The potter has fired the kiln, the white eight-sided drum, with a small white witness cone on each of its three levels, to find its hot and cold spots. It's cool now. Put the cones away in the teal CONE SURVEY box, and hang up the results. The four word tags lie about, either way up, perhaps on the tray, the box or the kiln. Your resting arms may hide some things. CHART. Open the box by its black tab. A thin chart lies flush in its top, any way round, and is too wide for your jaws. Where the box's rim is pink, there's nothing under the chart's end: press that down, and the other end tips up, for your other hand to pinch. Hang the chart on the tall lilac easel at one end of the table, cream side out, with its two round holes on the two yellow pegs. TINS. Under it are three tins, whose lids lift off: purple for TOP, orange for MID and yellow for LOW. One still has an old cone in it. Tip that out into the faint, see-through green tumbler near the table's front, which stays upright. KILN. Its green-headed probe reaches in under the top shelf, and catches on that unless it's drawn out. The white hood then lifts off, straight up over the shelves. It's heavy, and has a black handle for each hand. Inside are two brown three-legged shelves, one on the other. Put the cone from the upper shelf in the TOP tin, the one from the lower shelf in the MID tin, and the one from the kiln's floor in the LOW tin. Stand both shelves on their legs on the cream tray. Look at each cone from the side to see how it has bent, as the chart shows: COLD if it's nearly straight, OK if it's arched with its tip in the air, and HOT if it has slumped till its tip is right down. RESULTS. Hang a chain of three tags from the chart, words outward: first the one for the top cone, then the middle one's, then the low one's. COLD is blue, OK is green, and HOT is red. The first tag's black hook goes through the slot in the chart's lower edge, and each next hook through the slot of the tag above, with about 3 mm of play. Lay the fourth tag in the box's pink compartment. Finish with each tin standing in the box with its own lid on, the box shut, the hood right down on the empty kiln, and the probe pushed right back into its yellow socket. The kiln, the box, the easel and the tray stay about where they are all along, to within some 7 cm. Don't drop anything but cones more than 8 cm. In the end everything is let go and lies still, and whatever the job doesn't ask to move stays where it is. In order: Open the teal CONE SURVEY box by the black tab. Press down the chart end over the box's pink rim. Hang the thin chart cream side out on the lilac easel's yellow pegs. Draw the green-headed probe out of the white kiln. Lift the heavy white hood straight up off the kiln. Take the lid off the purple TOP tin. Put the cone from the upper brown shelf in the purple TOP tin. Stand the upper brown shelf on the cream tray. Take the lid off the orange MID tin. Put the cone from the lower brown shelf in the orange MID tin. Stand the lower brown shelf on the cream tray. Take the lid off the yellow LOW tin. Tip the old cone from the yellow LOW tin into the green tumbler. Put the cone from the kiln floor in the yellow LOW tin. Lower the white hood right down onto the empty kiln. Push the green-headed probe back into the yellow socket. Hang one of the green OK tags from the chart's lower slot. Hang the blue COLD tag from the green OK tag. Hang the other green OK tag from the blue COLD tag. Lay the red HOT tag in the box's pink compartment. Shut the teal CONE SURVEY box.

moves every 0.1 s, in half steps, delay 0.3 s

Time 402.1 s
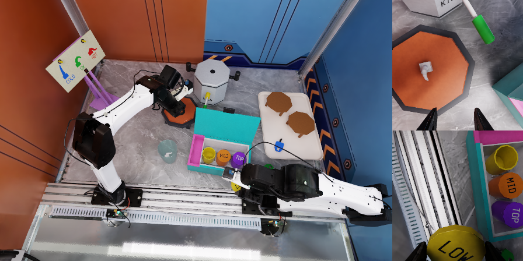C562 R541685296463591520532492594059 L486692378531592524571495429041

L490508537502480506500
L492506531504482504500
L496506532504484504500
L496506528504486504500
L498504528504486504500
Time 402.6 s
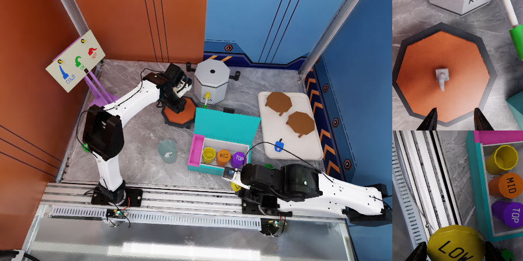C562 R541685296463591520532492594059 L485698385522594525580497440041

L498502526504488502500
L497502524504488502500
L497504522504488502500
L497500520504490502500
L497494516506492502500
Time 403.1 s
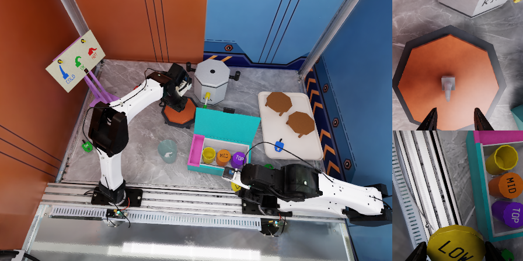C562 R541685296463591520532492594059 L486701388519595526583499444041

L497490514506494500500
L497488512506496500500
L499488512506496500500
L499488512506496500500
L499490510506498500500
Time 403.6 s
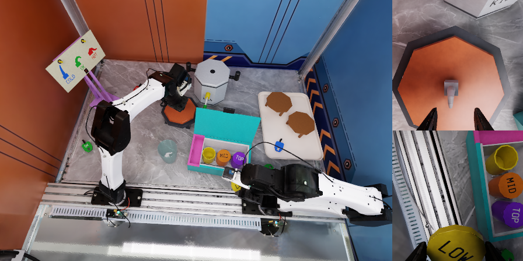C562 R541685296463591520532492594059 L485702389517595526584499446041

L498492508
L500494506
L500494506
L500494504
L500494504
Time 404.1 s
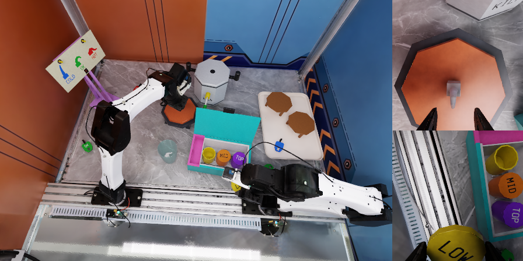C562 R541685296463591520532492594059 L485701390516595527585501447041

L500494502
L500496502
hold
hold
hold
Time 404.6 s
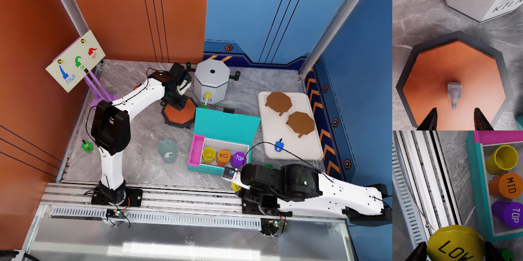C562 R541685296463591520532492594059 L485701390517595528585501447041

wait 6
L504508508502502500500
L507516516502506498500
L509522521502508498500
L507526518500508500500
L509534512498506500500
L510540507496506502500
L510544505494504502500
L510546503494504502500
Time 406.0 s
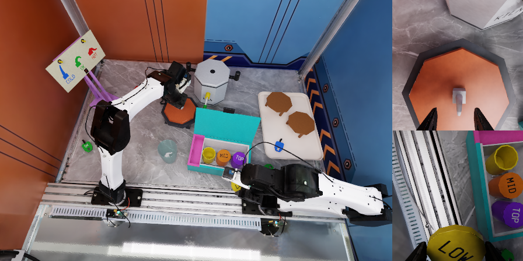C562 R541685296463591520532492594059 L485701393518593531584502446041

L508548502492504502500
L508550500492504502500
L506548496492504502500
L506544494492504502500
L504542492490504503500
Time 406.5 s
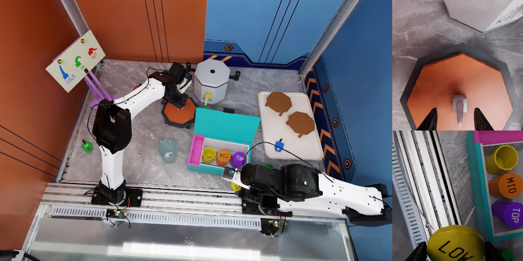C562 R541685296463591520532492594059 L486703395518593532584502445041

L503544490490502505500
L501544490490502505500
L501544490490502505495
L501538490490502503495
L501524490492502502494
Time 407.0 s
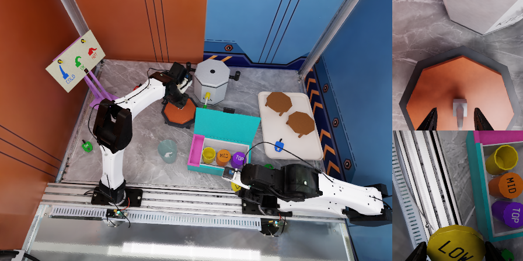C562 R541685296463591520532492594059 L486705395518593532584502445040

L504508494496502500494
L502500496500502500494
L500498498500502500494
L500498498500500500494
L500496500500500500494
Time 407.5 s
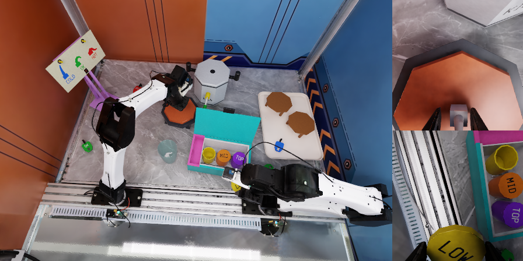C562 R541685296463591520532492594059 L486709394517594528583501445031

L500496500500500500494
L500496500500500500494
L500496500500500500494
L500496500500500500494
L500496500500500500494
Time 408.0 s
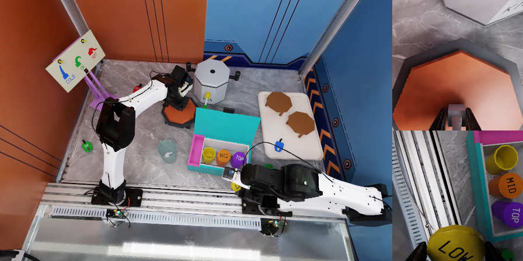C562 R541685296463591520532492594059 L486709394517594528583501444021

L500496500500500500495
L500496500500500500495
L500496500500500500507
hold
hold
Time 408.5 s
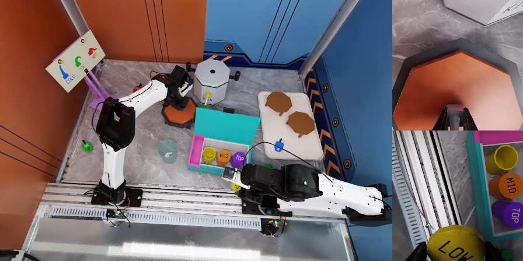C562 R541685296463591520532492594059 L486709394517594528583501444017

hold
hold
hold
L500498502
L502498504
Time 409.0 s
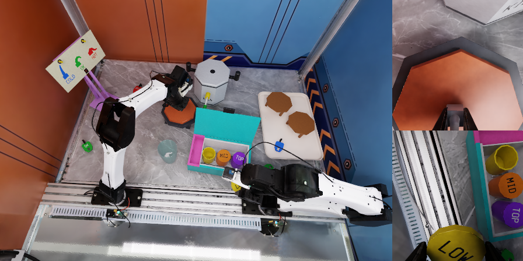C562 R541685296463591520532492594059 L486709394517595527583501444017

L502498504
L502496504
L502498504
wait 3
R497510488512490499500 L498474496
R495520476526482498500 L495448490498500502500
R497520484524486499500 L496428470502500502500
R500510508518504503500 L495418450504502502500
R502498528512520505500 L492422434506502502500
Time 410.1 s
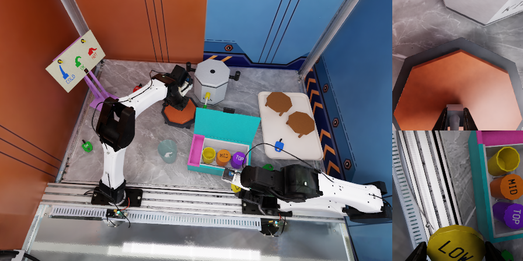C562 R540686292462590519522488597059 L486707394517595527583501444017

R501498522508514504500 L493428422508502502500
R501502516506510502500 L491442416508502504500
R501502512506508502500 L491456412506500506500
R501502510504506500500 L488474437504498506500
R498500506 L494478438506498504500
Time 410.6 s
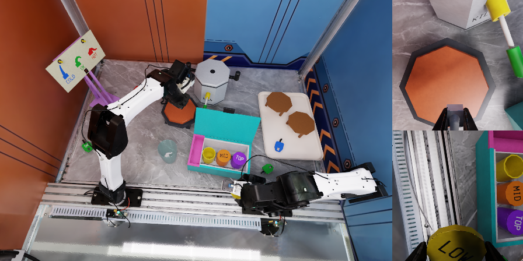C562 R540687292461589525521482596059 L489690383521592532580503440017

L500480436508498504500
L507476423510500503500
L507476444510498501500
L511484445510498499500
L515498443510498501500
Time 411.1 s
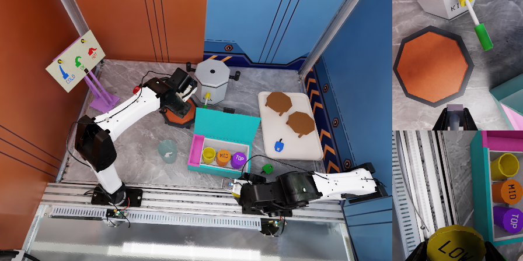C562 R540687293461588527523481595059 L492685371522591535577506436017

L524504432510500501500
L523500449510500499500
L526502458512500499500
L528512462512500499500
L537522452510502501500
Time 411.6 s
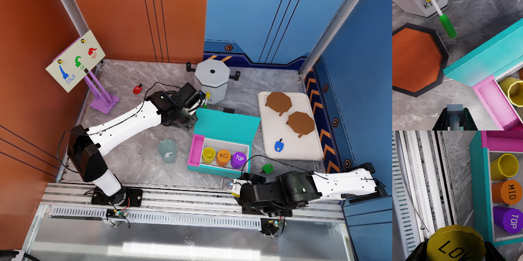C562 R540687293462588527523481595059 L499683356525590536571509430017

L532520458508502502500
L532524464508502502500
L532538466508502504500
L536552460506504508500
L532552464504504508500
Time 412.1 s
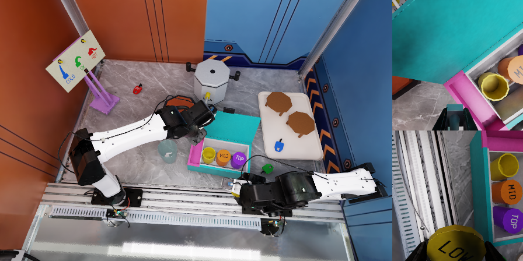C562 R540687293462588527523481595059 L507685346527588538566511426018

L525554474504502508500
L517552485504500508500
L513550489506498508500
L511548489504498508500
L507544490504498508500
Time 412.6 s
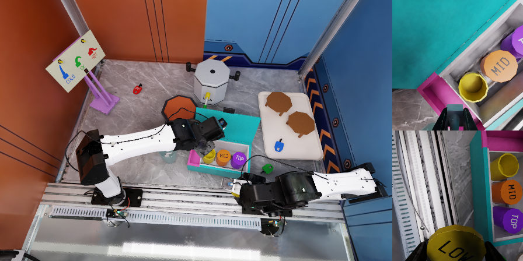C562 R540687293462588527523481595059 L514691338528589537560514421018

L502538496504498508500
L500534498504496508500
L498534498504496508500
L498534496504498508500
L498534496504498506500
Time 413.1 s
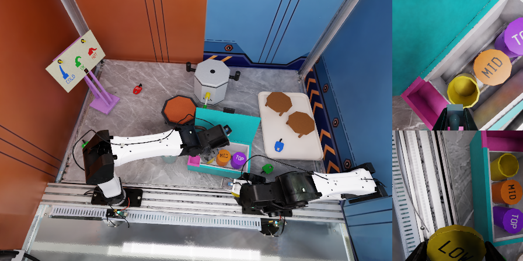C562 R540687293462588527523481595059 L518695335527589537557516419018

L496532498504496506500
L492528502504496506500
L490526505504494506500
L490524507504494506500
L488524507504494506500
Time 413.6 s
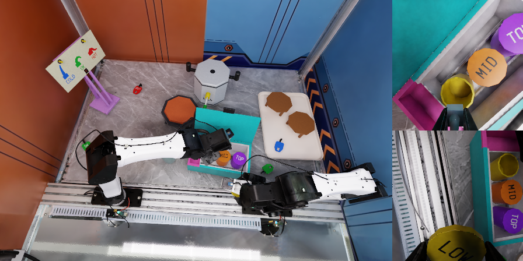C562 R540687293462588527523481595059 L519697333527589536555517418018

L488524505504494506500
L490520505502496506500
L494510502
L498502502
hold
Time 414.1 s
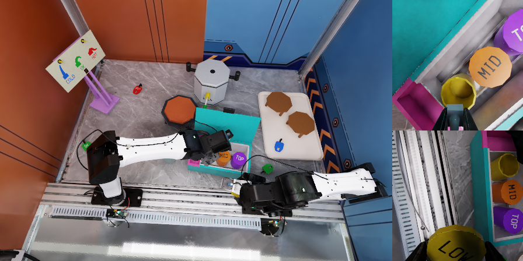C562 R540688293462588527523481595059 L518700333524589538556519419018

hold
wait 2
L508516508500500498500
L517528513502500496500
L521536517
L517536513
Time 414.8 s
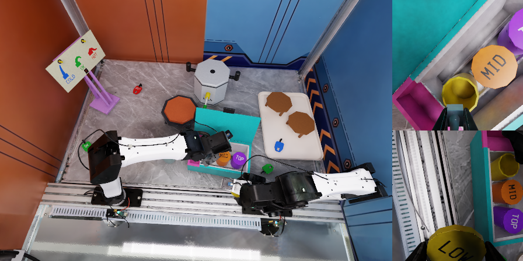C562 R540688293462588527523481595059 L518701334524589539557520420018

L513528513
L509520514
L507516514
L503518510
L498518506498502502500
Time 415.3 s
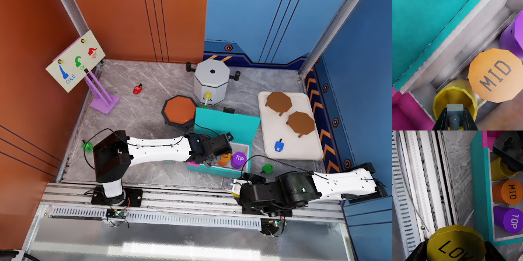C562 R540688293462588527523481595059 L520707335525589539557519420018

L496520506
L498518506
L498512504
L500508504
L502504504
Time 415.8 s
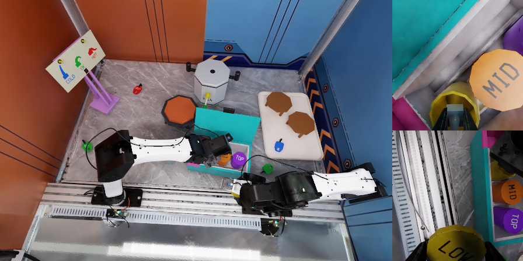C562 R540688293462588527523481595059 L520710335524589539557519420018

L502504504
L500504504
L500504504
L500504502498502502514
L502502500498502502508
hold
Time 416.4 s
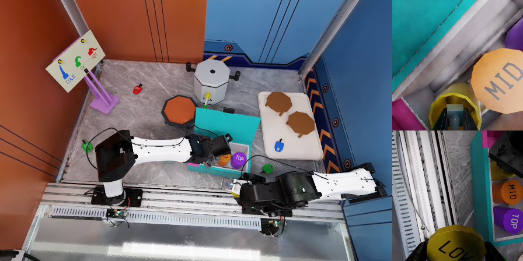C562 R540688293462588527523481595059 L520711336524589539557520420018

L502498498
L502494500
L502494500
L502494500
L502494500
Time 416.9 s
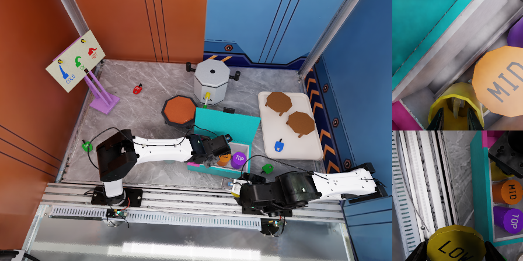C562 R540688293462588527523481595059 L520712336524589538556520420026

L502494500
L502494500
hold
hold
hold
hold
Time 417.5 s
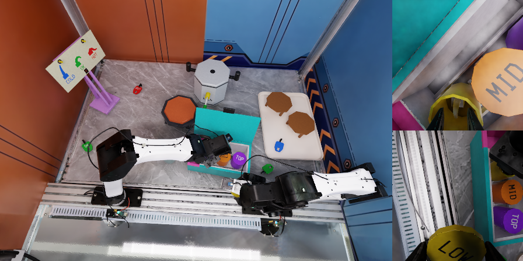C562 R540688293462588527523481595059 L520712336524589538556519420026

L494472498500500502500
L488446497498500504500
L490418501502502498500
L490402507503504490500
L488404509505506486500
L485402515505508482500
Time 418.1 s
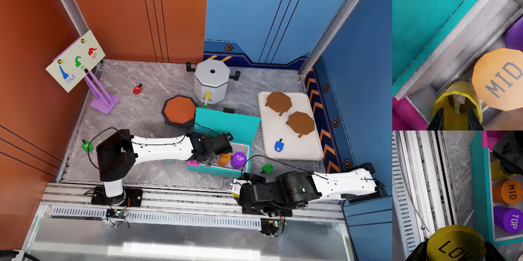C562 R540688293462588527523481595059 L520705336523590538556520419026

L483404517507512480500
L479402519507514478500
L485420515507512480500
R483500517496502496500 L487422517509512477524
R464500534492504492500 L487422521509514477524
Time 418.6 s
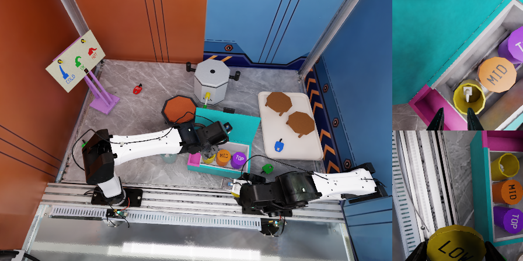C562 R540688293462588527523481595059 L517688340534585540555516418026

R445498545490502493500 L484412527510514473514
R444494527490490499500 L489422523511512475500
R448494527490492499500 L494418526512514471500
R454492537488498499500 L498416532514518467500
R457492553488508495500 L495408544516518463500
